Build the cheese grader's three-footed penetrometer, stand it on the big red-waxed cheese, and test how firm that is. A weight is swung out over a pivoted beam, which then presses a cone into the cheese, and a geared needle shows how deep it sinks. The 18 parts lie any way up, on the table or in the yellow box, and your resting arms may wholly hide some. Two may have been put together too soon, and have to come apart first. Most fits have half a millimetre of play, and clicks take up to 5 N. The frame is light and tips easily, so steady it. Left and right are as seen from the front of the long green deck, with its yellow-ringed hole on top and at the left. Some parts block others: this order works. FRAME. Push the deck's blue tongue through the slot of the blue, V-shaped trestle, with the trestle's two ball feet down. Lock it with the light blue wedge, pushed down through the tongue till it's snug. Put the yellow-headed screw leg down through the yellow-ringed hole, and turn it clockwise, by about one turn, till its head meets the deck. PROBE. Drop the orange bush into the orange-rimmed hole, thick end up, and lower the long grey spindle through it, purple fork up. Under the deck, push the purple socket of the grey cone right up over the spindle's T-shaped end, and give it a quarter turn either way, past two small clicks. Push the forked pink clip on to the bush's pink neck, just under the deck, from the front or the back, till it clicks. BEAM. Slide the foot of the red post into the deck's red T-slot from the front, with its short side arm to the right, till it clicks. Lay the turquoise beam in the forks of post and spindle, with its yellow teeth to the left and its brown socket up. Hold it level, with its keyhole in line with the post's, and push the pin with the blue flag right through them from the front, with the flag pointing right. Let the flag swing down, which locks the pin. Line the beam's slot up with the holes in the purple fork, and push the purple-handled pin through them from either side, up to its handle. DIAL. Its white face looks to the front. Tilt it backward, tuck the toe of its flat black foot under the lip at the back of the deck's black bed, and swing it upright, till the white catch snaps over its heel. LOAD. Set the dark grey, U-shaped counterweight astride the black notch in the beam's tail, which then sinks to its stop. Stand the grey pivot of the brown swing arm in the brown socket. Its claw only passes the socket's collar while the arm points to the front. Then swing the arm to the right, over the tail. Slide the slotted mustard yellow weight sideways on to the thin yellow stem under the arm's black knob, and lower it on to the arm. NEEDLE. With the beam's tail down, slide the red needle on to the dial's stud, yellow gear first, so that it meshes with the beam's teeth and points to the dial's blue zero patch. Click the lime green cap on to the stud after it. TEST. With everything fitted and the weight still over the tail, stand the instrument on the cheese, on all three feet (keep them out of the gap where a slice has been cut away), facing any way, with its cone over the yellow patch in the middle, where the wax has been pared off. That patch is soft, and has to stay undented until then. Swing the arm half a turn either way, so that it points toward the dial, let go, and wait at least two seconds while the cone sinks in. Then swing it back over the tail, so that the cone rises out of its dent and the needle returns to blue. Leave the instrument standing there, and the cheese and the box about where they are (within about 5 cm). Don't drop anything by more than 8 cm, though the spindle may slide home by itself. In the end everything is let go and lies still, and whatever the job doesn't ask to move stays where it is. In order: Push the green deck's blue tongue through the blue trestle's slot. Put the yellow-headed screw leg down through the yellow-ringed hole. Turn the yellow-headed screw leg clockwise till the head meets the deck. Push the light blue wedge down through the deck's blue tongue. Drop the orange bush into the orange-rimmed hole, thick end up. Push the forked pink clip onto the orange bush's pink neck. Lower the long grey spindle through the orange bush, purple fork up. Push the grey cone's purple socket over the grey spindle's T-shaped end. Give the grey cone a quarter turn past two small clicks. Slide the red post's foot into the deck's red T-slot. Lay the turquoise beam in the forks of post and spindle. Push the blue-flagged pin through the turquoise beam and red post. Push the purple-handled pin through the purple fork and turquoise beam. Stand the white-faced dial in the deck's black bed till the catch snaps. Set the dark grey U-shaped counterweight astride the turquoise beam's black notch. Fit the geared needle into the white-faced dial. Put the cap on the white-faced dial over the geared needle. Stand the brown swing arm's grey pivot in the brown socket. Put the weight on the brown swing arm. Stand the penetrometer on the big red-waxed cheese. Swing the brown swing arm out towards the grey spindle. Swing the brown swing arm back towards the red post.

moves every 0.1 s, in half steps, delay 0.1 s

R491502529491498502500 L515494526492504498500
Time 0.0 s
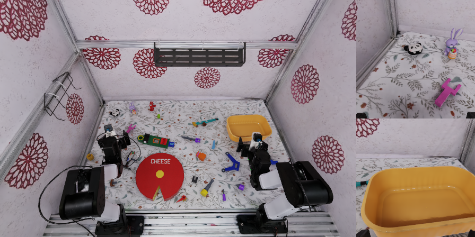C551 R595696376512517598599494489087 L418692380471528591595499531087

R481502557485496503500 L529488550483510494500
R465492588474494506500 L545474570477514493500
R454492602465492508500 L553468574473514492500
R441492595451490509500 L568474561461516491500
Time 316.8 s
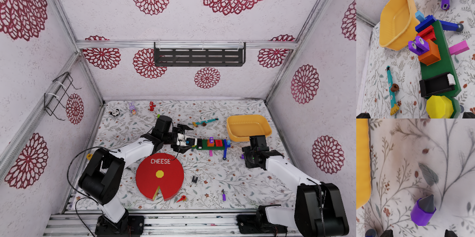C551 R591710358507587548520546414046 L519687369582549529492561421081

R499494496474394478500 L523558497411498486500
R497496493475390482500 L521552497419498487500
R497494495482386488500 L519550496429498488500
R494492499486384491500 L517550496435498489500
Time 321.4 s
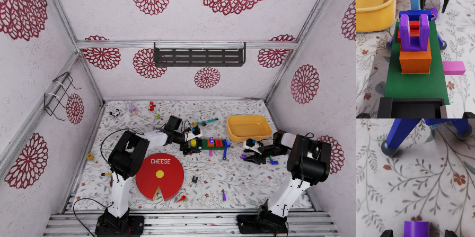C551 R591717362432571518525500597046 L530705372587550502500503400081

R481520504 L516506500
R481518502 L516506500
R485514501 L513504499
R490510500 L509500498
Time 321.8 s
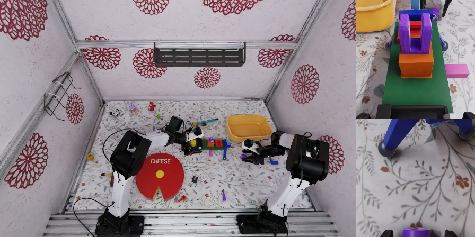C551 R590719362432571518525500597046 L531707372587550502500502400081

R490508500 L507498497
R490508500 L507498497
R490508498 L505498497
R492506498
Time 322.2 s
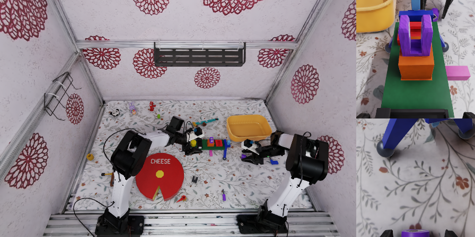C551 R589720362432571518526500597046 L532707372587550502501502400081

R496504499
R498500501
hold
R498500500500500500466 L500500500498500500467
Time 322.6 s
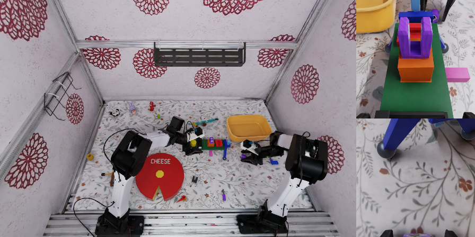C551 R589720362432571518525499597046 L532707372587550502501502400081

R500500500500500500466 L500498500498500500467
R500500498500500500482 L500498500500500500481
R500498500500500500489 L500498500500500500489
R500498500500500500489 L500498500500500500489
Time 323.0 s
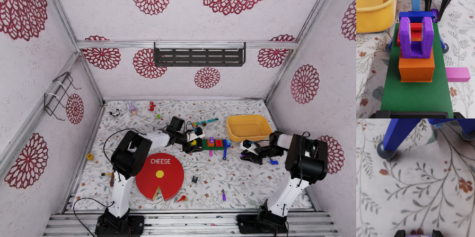C551 R588720362432571518525499597024 L532707372587550502501501400060

R500498500500500500489 L500498500500500500489
R500488500
R500476498
R500464498
R500452500
R503454507503512497490
R506464512503522495490
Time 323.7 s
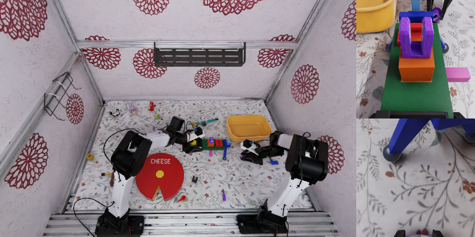C551 R588718361431571517526501597024 L532707372587550502501501400060

R506478510503532497490
R506490512503536497490
R509494516503538497490
R513490525507536496490
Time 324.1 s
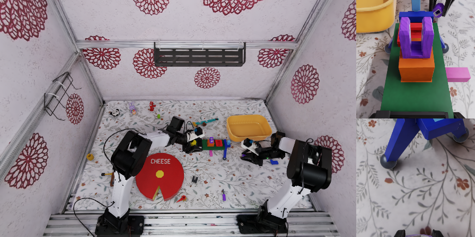C551 R588717360434571525539503592024 L532707372587550502501501400060

R514496528507526496490
R515504526508516494490
R513510522508510494490
R511508515508506494490
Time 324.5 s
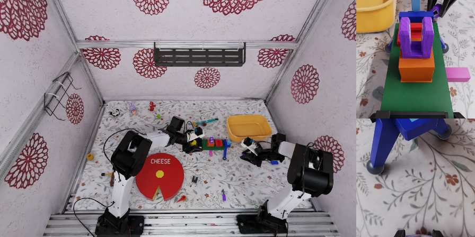C551 R588717361437571533550503587024 L532707372587550502501501400060

R509512512506502493490
R509514512506502493490
R508518510504502493490
R506520508501500494490
